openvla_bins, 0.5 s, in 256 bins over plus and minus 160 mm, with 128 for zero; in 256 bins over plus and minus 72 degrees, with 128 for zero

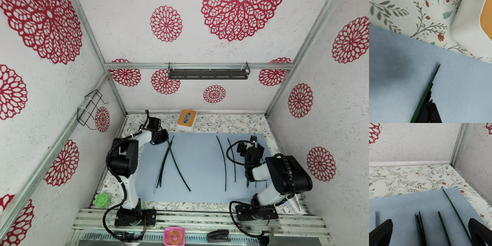R 401 129 939, 32 -53 79, 95 14 -28, 93. L -119 103 1030, 40 20 90, 86 -43 -28, 3. Camera 901, -2 -66 -75

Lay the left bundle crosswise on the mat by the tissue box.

128 128 128 128 128 128 255 164 125 137 119 110 181 0
